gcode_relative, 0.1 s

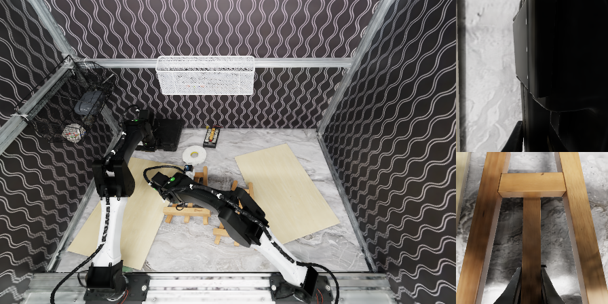R 331 89 33, 47 -14 -87, -9 -99 11, 18. L 593 323 35, 36 16 -92, 93 -4 35, 24. Camera -56 -62 800, 63 0 -78, 0 -100 0

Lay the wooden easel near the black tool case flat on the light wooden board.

T1 G91 G1 X2.7 Y5.9 Z16.2 A1.5 B-1.0 C0.5 S3.9
T2 G91 G1 X0.0 Y0.0 Z0.0 A0.0 B0.0 C0.0 S37.2
